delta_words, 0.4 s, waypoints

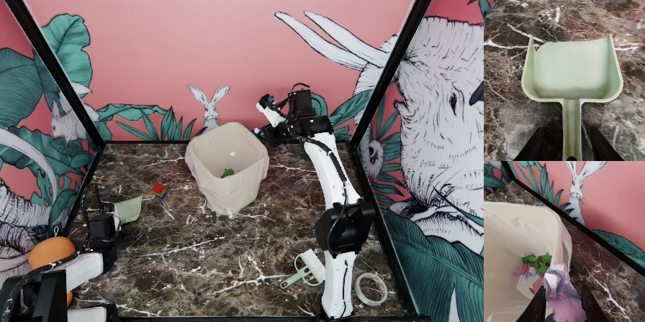R 72 621 623, -56 64 53, 72 5 69, 33. L -415 883 407, -18 72 67, 96 -1 27, 45. Camera 912, 0 78 63, 100 0 0

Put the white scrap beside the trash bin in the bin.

R left 53 up 37 near 27 tipaway 4 ccw 1 close 6 L right 2 up 32 near 6 tipnear 1 open 1
